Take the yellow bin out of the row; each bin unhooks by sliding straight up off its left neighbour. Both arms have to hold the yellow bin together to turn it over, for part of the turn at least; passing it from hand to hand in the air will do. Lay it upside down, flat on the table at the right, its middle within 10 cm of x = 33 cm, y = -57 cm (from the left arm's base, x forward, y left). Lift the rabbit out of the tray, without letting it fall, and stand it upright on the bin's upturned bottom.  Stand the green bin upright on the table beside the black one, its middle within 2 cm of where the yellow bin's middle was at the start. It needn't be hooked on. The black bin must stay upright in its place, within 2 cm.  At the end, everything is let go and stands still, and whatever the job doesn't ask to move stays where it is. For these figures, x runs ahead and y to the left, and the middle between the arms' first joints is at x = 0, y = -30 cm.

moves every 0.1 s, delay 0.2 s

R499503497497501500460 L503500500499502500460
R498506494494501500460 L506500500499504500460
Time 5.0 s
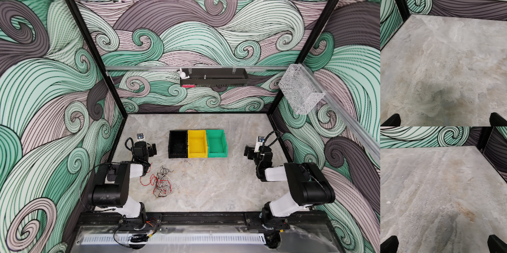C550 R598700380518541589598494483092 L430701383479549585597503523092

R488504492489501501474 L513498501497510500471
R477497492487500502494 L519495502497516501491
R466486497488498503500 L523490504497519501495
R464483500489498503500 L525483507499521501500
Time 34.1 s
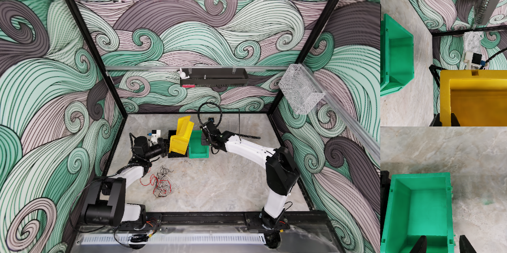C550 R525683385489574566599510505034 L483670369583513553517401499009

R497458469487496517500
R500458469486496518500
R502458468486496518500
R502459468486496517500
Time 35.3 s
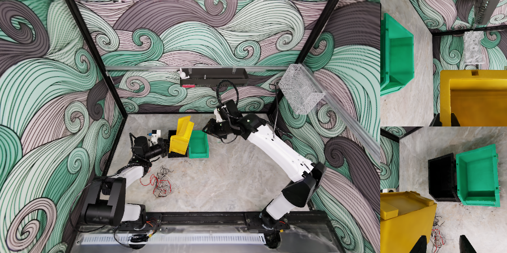C550 R519645368447573543581558501034 L483670369584513553517401499009

R488466478490495519500
R486467481491495519500
R485473483490495518500
R484473485491495519500
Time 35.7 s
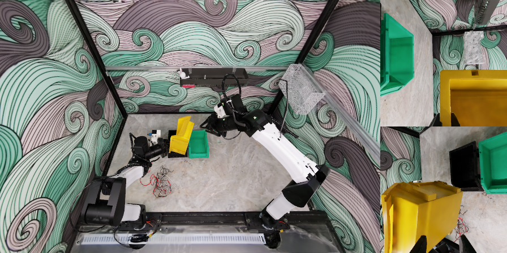C550 R515636364434566536570571496034 L483670369584513553517401499009

R487476489494495515500
R487478490496495514500
R488479491497495513500
R488481491497495512500
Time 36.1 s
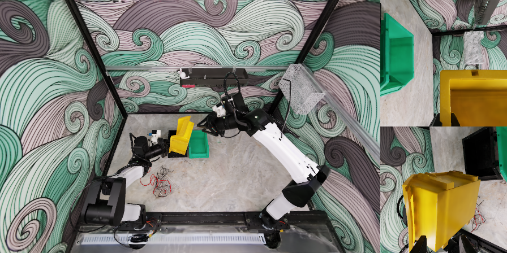C550 R511632361426560530560579490034 L483670369584513553517401499009

R489483492497495511500
R491484492498495510500
R490486492498494510500
R489487491498494510500
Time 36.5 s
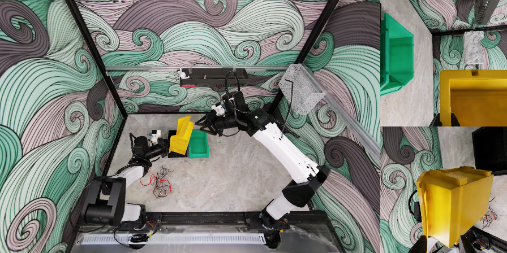C550 R509629361422555528554583487034 L483670369584513553517401499009

R490489491498494508500
R492493491498495506500
R494496491499495504500
R495497491499495504500
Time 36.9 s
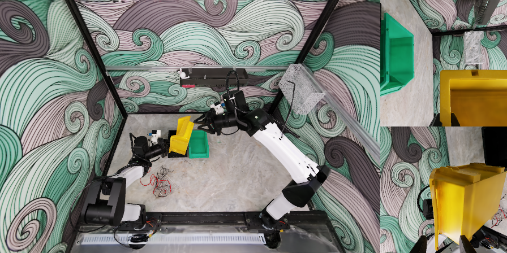C550 R507626361418551527549586485034 L483670369584513553517401499009

R496498492500495503500
R497499492500495503500
R498499493500495502500
R499497494500496502500
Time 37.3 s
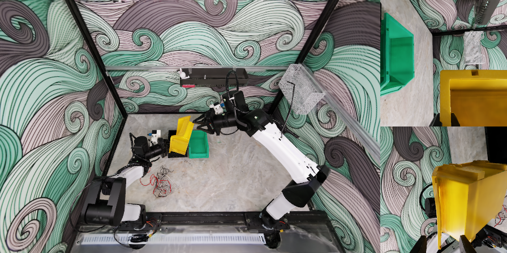C550 R506626360417550525547587485034 L483670369584513553517401499009

R500495496501498501500
R501496498
R502497499
R502497499
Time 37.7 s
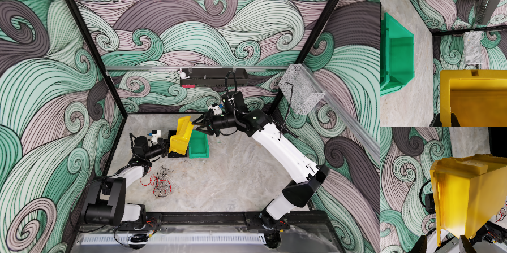C550 R505626359415549522546587485034 L483670369584513553517401499009

R502497499
R502497499
R502497499
R501498500
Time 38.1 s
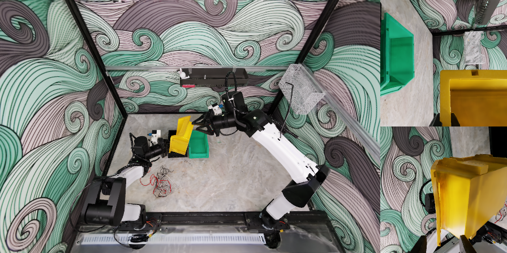C550 R505626359415549522546587486034 L483670369584513553517401499009

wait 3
R500500501500500500500
R499500502
R495501504500499501500
R491502506500498502500
R487503509
R483505511
R479509511
